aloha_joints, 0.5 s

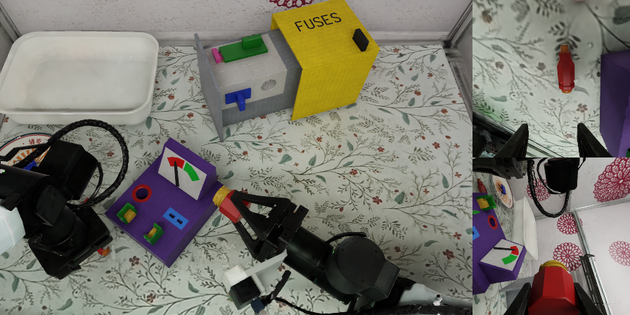R joints 54 75 17 58 0 -78, 211 -2 200, 57 82 3, 14 -13 98, 38. L joints -14 75 49 -67 1 -58, 178 257 78, -3 0 -100, 67 -74 -2, 47. Camera 15 5 708, 49 -1 -87, -1 -100 0
[-0.243, 1.307, 0.852, -1.168, 0.012, -1.005, 0.49, 0.951, 1.306, 0.289, 1.014, 0.007, -1.361, 0.40]

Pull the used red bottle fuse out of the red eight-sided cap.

[-0.698, 1.201, 0.709, -1.070, -0.405, -1.506, 0.50, 0.951, 1.306, 0.289, 1.014, 0.007, -1.361, 0.00]
